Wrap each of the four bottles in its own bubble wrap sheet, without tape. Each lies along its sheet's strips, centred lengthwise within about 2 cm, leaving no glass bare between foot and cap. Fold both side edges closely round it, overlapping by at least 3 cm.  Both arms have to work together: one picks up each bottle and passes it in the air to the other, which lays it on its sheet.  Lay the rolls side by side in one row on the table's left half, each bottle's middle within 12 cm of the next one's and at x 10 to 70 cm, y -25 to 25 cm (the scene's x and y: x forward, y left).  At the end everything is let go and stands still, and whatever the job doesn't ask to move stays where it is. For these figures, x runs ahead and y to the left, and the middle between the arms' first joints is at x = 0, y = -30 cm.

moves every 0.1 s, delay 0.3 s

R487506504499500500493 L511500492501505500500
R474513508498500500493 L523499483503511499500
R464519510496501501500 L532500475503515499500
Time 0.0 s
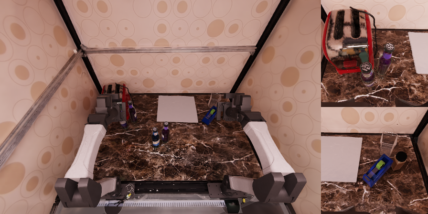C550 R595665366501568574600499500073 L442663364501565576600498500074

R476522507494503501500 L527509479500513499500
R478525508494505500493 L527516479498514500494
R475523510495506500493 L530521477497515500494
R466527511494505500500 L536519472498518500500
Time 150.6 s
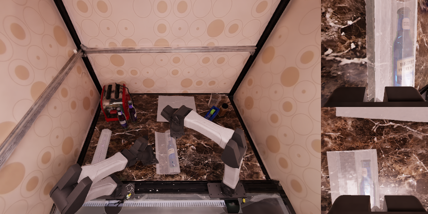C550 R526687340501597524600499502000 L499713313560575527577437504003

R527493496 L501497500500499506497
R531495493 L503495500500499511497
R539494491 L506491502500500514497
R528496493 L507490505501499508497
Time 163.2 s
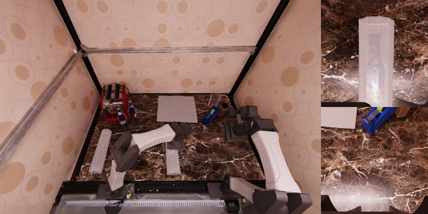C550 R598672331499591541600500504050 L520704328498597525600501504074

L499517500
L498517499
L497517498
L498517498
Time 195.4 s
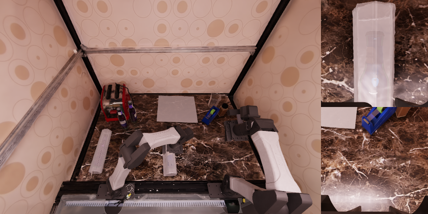C550 R598672331499591541600500504050 L518715328484596523599516504073

hold
L501500500500500499463
L501500499499500499463
L501500499499500499478
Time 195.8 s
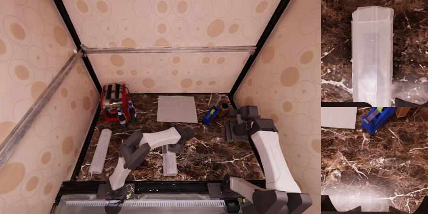C550 R598672331499591541600500504050 L519714328485596524599515504073

L500500499499500500487
L500500499499500500487
L501500499499500500487
hold
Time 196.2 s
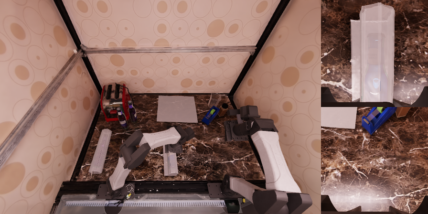C550 R598672331499591541600500504050 L519714328485596525599515504050

hold
hold
hold
hold
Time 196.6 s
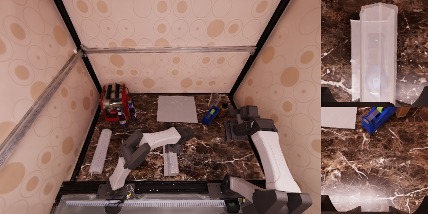C550 R598672331499591541600500504050 L519714328485596525599515504050

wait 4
L499497499
L498494499
L498492499
L498489500
L499487501
L499485501
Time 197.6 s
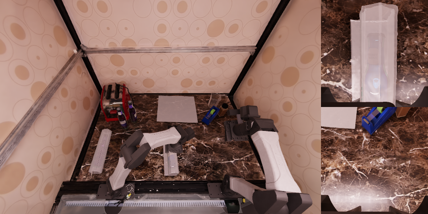C550 R598672331499591541600500504050 L519714328485596524599515504050

L499487501
L500488502
L500489502
L500489502
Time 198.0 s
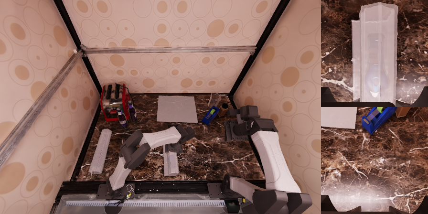C550 R598672331499591541600500504050 L519713328484596524599516504050

L500490502
L500490502
L500490502
L500491502
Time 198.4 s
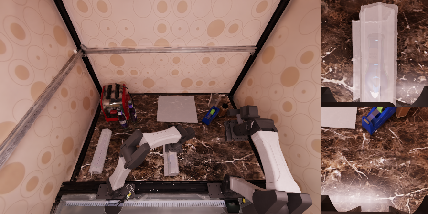C550 R598672331499591541600500504050 L519713328484596524599516504050

L500492502
L501492501
L501492501
L501493501
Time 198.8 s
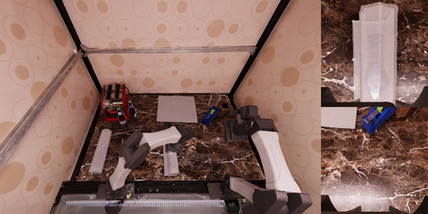C550 R598672331499591541600500504050 L519712328484596523599516504050

L501494501
L500497501
hold
hold
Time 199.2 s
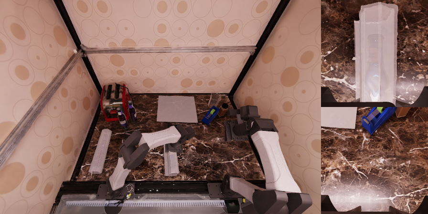C550 R598672331499591541600500504050 L519711328485596523599515504050

hold
hold
hold
hold
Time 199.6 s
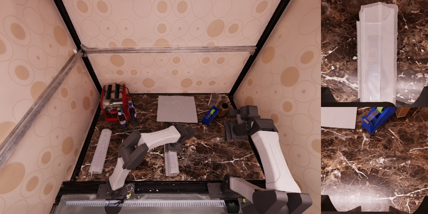C550 R598672331499591541600500504050 L519710327485596523599514504050

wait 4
L499501501501500500525
L499501501501500500525
L499501500500500500518
L499506499
L499509498
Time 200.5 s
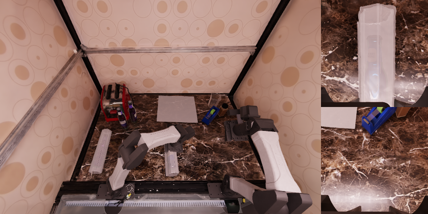C550 R598672331499591541600500504050 L519709328486596524599514504065

L499509498
L498509498
L499505498498500500500
L499501497498500497500
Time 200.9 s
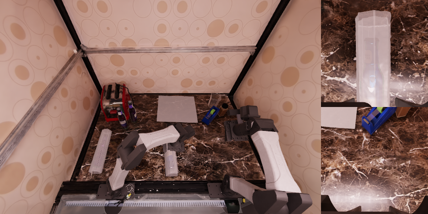C550 R598672331499591541600500504050 L519708328487596525599512504074

L499498497498500495500
L497493496498500493500
L498487497499500491500
L499483497499500490500
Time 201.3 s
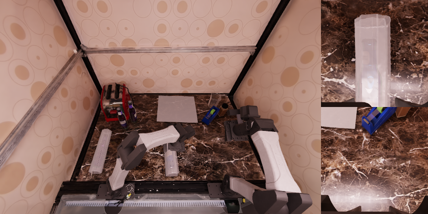C550 R598672331499591541600500504050 L520709328489596526599511504074

L495485496499500493500
L490489495498500496500
L487491496498500498500
L486489497
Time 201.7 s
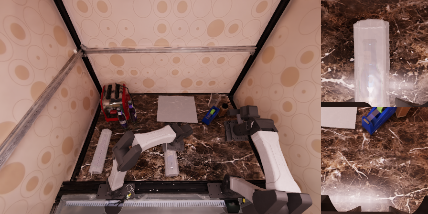C550 R598672331499591541600500504050 L520706329496596526600503504074

L485487497
L484485496
L481486494
L480487494
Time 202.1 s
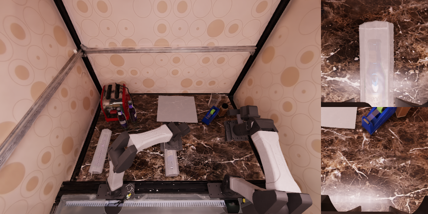C550 R598672331499591541600500504050 L517704329498597526600501504074

L477489494
L476490495
L482493495
L484495494
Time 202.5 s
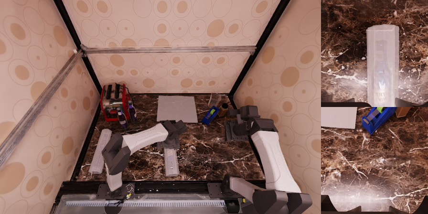C550 R598672331499591541600500504050 L513699328499596526600500504074

L484497493
L482497493
L487496495
L489497495
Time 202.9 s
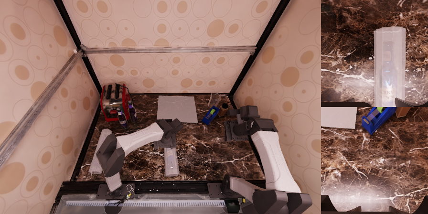C550 R598672331499591541600500504050 L508697328499596526600500504074

L488499494
L486500494
L486500495
L488500496
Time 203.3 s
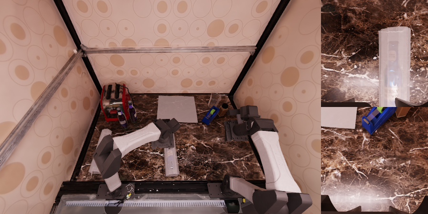C550 R598672331499591541600500504050 L505697328499596526600500504074

L492499496
L496499496
L497499496
L497499496
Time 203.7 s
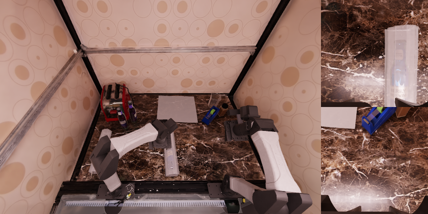C550 R598672331499591541600500504050 L502697328498597525600501504074

L498499496
L499499497
L499499498
hold
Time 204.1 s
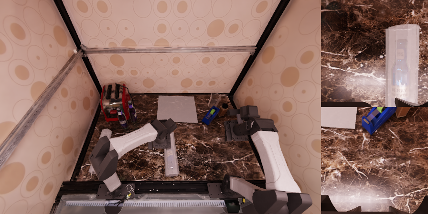C550 R598672331499591541600500504050 L501697327499597525600501503074

hold
hold
hold
L513502501
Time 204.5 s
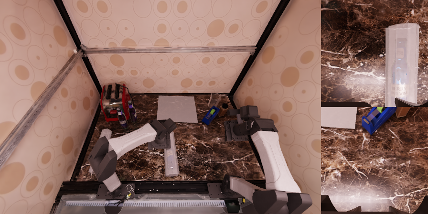C550 R598672331499591541600500504050 L501697327499597525600500503074

L527504501500500499500
L540505503500500498500
L549506503500500497500
L544510503
L537513503500498497500
L525518503
L517521502
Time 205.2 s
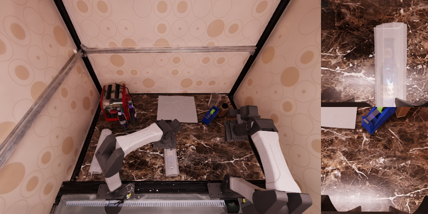C550 R598672331499591541600500504050 L510698327501597524600499502074

L511524500
L505529496
L501534494497500504500
L501533494497500504500
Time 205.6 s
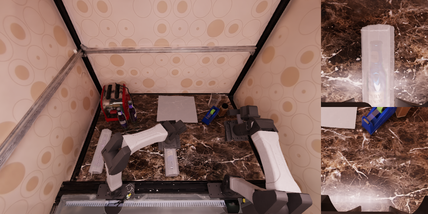C550 R598672331499591541600500504050 L516701329505596527600494504074

L501526494498500504500
L501524494498500504500
L502523495498500503500
L502522495498500503500
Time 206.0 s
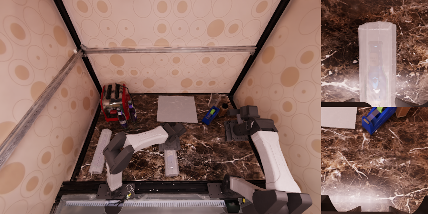C550 R598672331499591541600500504050 L517708329505596527600494504074

L500522494498500504500
L501521495498500504500
L501520495498500503500
L501521495498500503500
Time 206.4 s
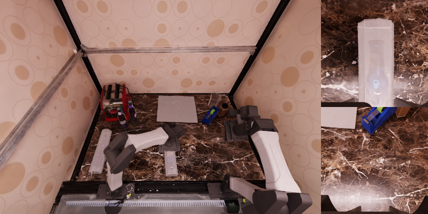C550 R598672331499591541600500504050 L517711329505596527600494504074

L500521494498500504500
L500520494498500504500
L501518495498500504500
L501516495498500504500
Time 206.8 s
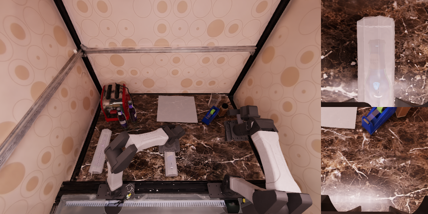C550 R598672331499591541600500504050 L517713329505596527600493504074

L501515495498500503500
L501513495498500503500
L501513495498500503500
L501513495498500503500
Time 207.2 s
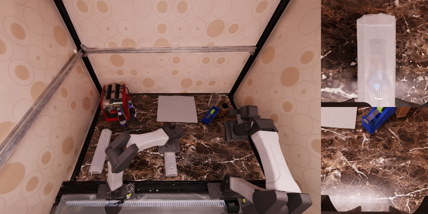C550 R598672331499591541600500504050 L516715329505596526600494504074

L501511496498500503500
L501506497
L500502499
hold
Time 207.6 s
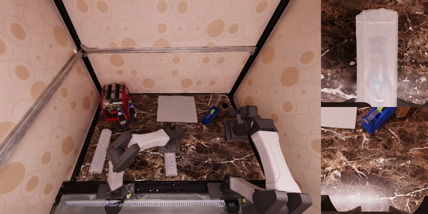C550 R598672331499591541600500504050 L517717328503597525600496504074

hold
hold
L501499501501500500463
L502498501501500500463
L502498501501500500460
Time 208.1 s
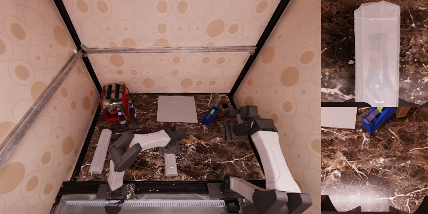C550 R598672331499591541600500504050 L517718328502597524600497504074

L505498501500500499460
L506496501500500499460
L506494501500500499460
L506493501
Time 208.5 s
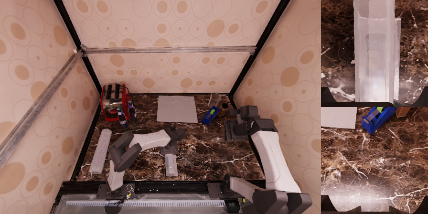C550 R598672331499591541600500504050 L516718328501597525600498504051

L507491501500500499490
L507489501
L508486502501500499490
L508483502
